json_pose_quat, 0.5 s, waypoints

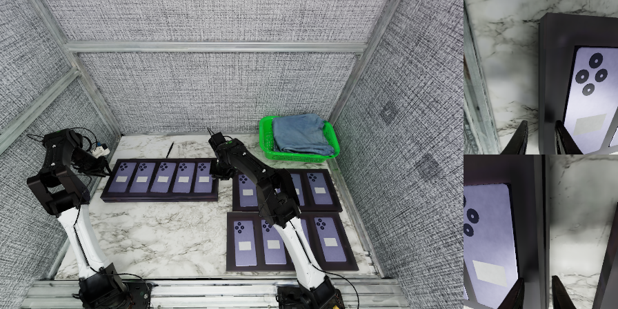R 435 16 55, 11 28 -95, 0 -96 -28, 27. L 439 520 57, 8 -23 -97, 3 -97 24, 30. Camera -47 -58 800, 64 2 -77, 3 -100 0
{"right": {"position": [0.435, 0.016, 0.055], "rotation": [0.144, -0.988, 0.007, -0.057], "gripper": 0.027}, "left": {"position": [0.439, 0.520, 0.057], "rotation": [0.118, 0.992, 0.018, 0.037], "gripper": 0.030}}

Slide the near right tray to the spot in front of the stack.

{"right": {"position": [0.434, 0.011, 0.065], "rotation": [0.133, -0.990, 0.004, -0.056], "gripper": 0.028}, "left": {"position": [0.442, 0.514, 0.067], "rotation": [0.119, 0.992, 0.012, 0.049], "gripper": 0.029}}
